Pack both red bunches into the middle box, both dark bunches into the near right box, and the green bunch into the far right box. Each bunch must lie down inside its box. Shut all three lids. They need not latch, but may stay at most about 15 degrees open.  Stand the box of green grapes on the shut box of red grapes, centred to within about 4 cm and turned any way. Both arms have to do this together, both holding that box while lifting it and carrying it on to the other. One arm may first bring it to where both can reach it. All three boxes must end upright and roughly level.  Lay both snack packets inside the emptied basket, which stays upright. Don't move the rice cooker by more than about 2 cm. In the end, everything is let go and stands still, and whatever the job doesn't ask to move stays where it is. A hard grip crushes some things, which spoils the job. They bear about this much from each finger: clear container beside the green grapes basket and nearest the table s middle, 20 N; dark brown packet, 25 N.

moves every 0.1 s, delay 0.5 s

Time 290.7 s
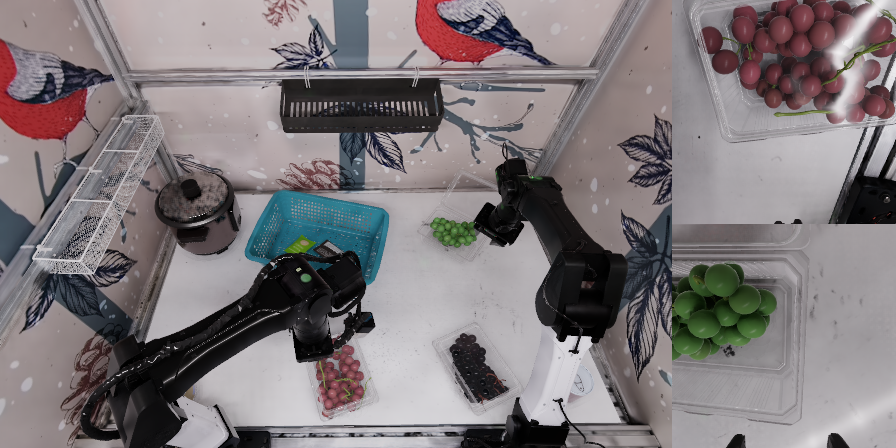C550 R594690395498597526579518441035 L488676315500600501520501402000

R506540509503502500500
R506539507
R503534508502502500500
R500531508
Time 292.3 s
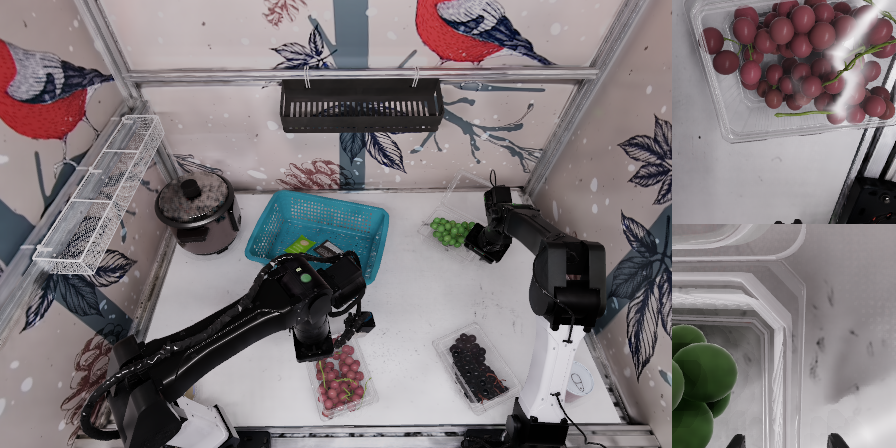C550 R596714399498596527578518440035 L488676315500600501520501402000

hold
hold
hold
R501499500500500500495
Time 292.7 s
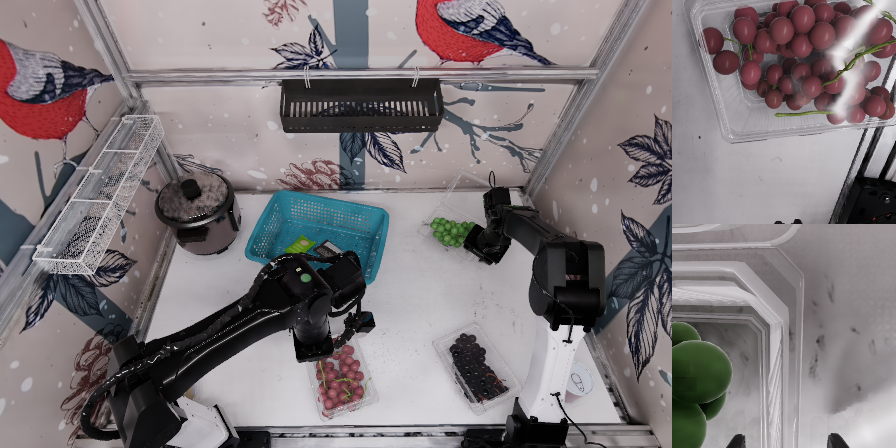C550 R595715398498596526578518440035 L488676315500600501520501402000

R501498500500500500495
R501499500500500500490
R501499500500500500490
R501499500500500500490
R501499500500500500490
R500499500500500500490
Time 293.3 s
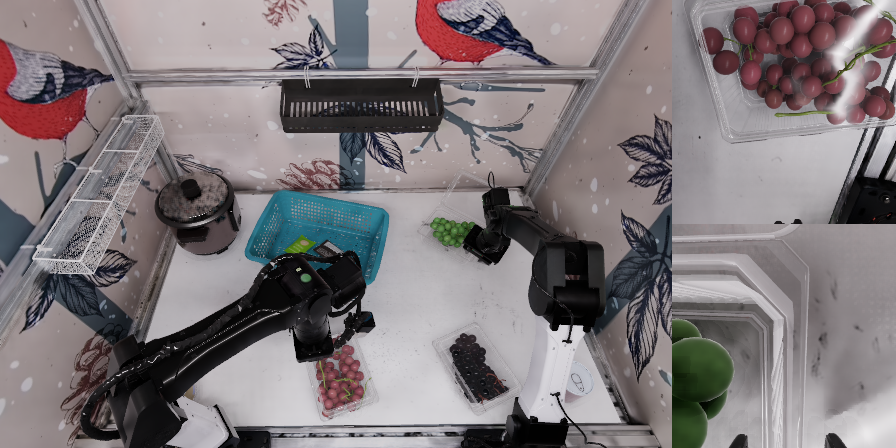C550 R595715398498596526578518440031 L488676315500600501520501402000

R501499500500500500492
R500499500500500500494
R500499500500500500495
R501499500500500500495
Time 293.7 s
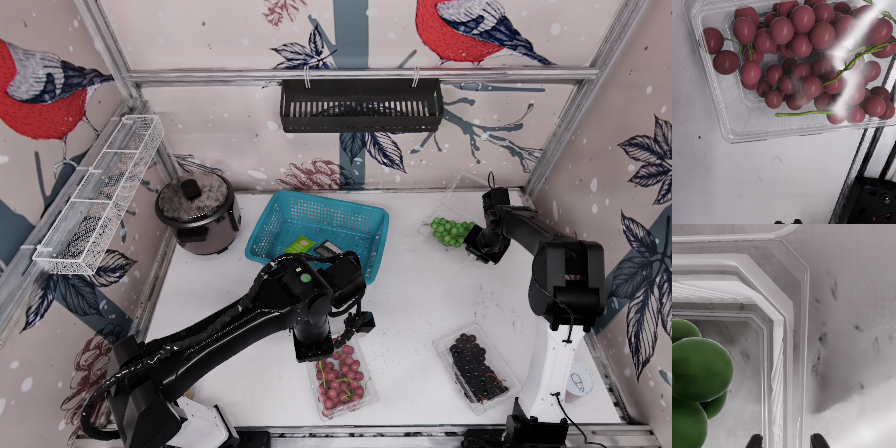C550 R595715398498596526578518440017 L488676315500600501520501402000

hold
hold
R501499500500500500505
hold
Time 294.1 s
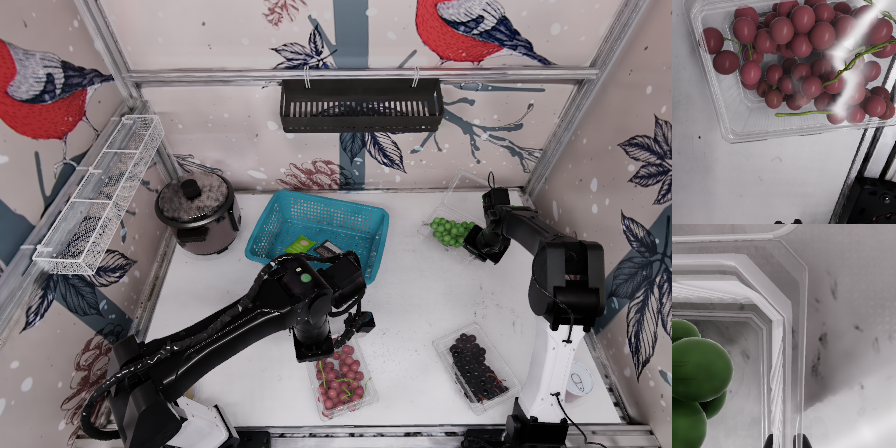C550 R595715398498596527578518440005 L488676315500600501520501402000

hold
R499492492497501500500
R497484484494501500500
R496472481495501500500
R494461480496500499500
R494452478
R493444480503499500500
R496442471505498500500
R498445462505497501500
R497454455504494501500
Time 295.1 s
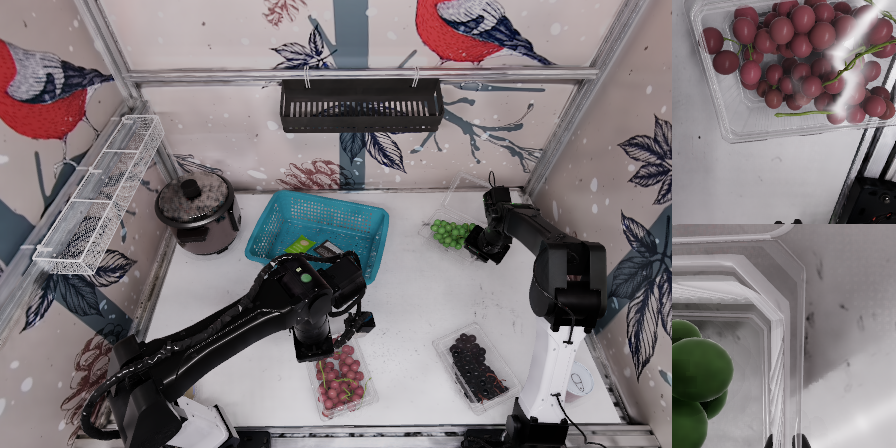C550 R595712395498598521577515438004 L488676315500600501520501402000

R497461454504490502500
R490476468506480501500
R486486481509472501500
R477506493509463501500
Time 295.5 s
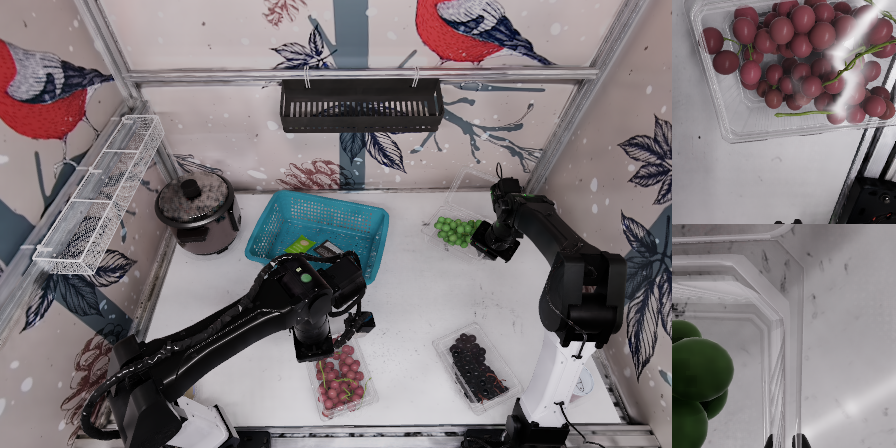C550 R594698387498598521578515439004 L488676315500600501520501402000

R471520500509457501500
R469528502508457502500
R467528503507458502500
R474521502505470503500
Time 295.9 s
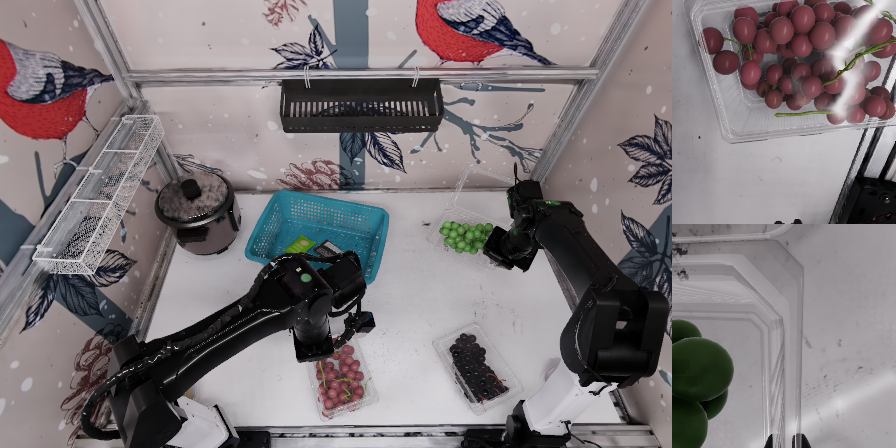C550 R594686373497597524584516448004 L488676315500600501520501402000

R480518500502481503500
R486513501501489503500
R489509503501493503500
R490505505502495503500
